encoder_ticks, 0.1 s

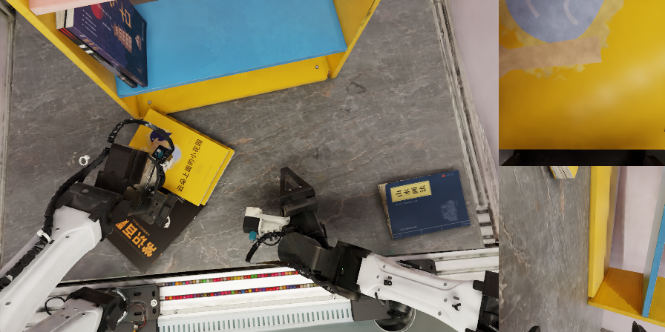R joints 67 81 15 31 50 -62, 228 -92 85, 91 19 -37, 36 6 93, 58. L joints -22 82 40 -38 2 11, 228 204 32, 14 -10 -98, -55 -84 1, 80. Camera 142 -7 756, 18 -1 -98, -9 -100 0
2812,2967,2222,2397,2615,1345,58,1799,2978,2506,1621,2065,2169,80

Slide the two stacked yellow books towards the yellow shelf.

2812,2967,2222,2397,2615,1345,58,1783,3011,2533,1632,2058,2139,80
